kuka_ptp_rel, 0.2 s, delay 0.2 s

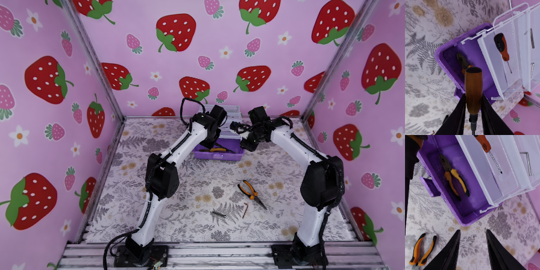R joints 20 110 97 -50 -6 -39, 439 -134 147, 38 24 -89, 82 -54 21, 45. L joints -34 131 131 -68 -9 -92, 450 28 146, 39 -8 -92, 78 -50 37, 24. Camera -117 65 880, 64 0 -77, -1 -100 -1

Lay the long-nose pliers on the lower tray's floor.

R: PTP_REL {A1 0.64, A2 -2.75, A3 -3.92, A4 -1.91, A5 0.64, A6 2.91}
R: GRIP(45.5)
L: PTP_REL {A1 0.66, A2 1.98, A3 2.06, A4 0.09, A5 -0.37, A6 -3.33}
L: GRIP(0.0)
